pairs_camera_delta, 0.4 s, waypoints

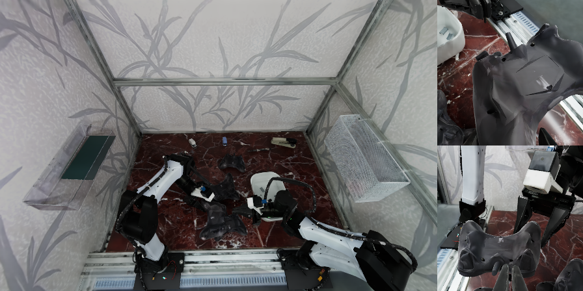R 66 255 699, -100 5 4, -1 -81 58, 2. L -49 250 754, 64 73 22, -55 64 -54, 51. Camera 912, 0 -62 -79

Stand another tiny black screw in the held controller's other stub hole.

R: position x=-25 y=-10 z=-1 rotation rx=+1.4 ry=-0.1 rz=+2.3 grip=-2 | L: position x=+0 y=+0 z=+0 grip=-39
